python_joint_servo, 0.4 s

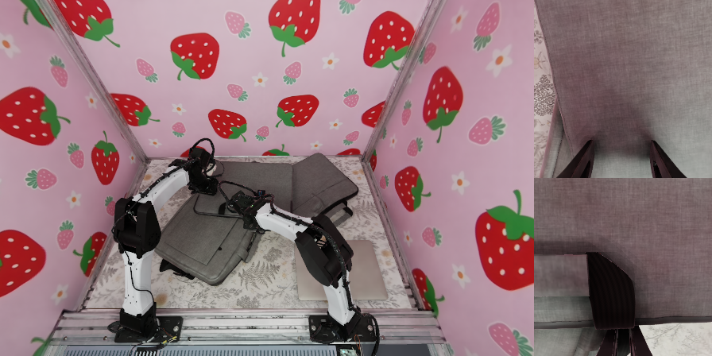R joints 45 113 83 -44 20 49, 347 -47 59, 42 -7 -91, -13 -99 1, 13. L joints -16 127 110 -55 -1 -2, 491 173 81, 31 -8 -95, -24 -97 0, 50. Camera -92 -88 879, 63 1 -78, 0 -100 -2
right.servo_j([0.786, 1.981, 1.453, -0.775, 0.351, 0.851])
right.gripper.move(0.013)
left.servo_j([-0.272, 2.220, 1.928, -0.952, -0.009, -0.031])
left.gripper.move(0.050)

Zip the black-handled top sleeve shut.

right.servo_j([0.870, 2.160, 1.727, -0.895, 0.376, 0.929])
right.gripper.move(0.008)
left.servo_j([-0.280, 2.239, 1.915, -0.940, -0.017, -0.010])
